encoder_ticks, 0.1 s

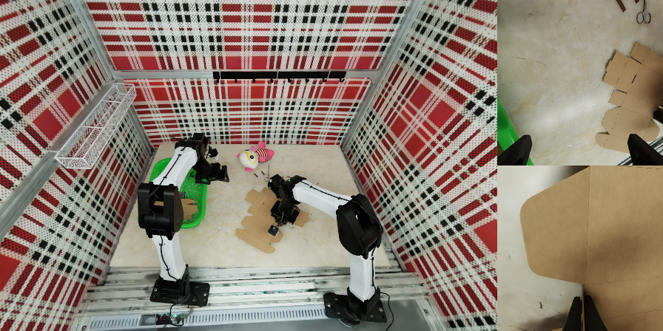R joints 39 118 87 -63 -7 -113, 279 -57 39, -12 6 -99, 48 88 -1, 2. L joints -2 109 97 -68 23 -2, 399 227 149, 15 -38 -91, -7 -92 37, 87. Camera -119 70 855, 66 3 -75, 7 -100 2
2489,3389,3042,1330,1969,758,2,2025,3290,3156,1277,2305,2029,87

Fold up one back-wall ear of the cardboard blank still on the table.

2492,3411,3041,1310,1959,760,0,2025,3290,3156,1277,2305,2029,87
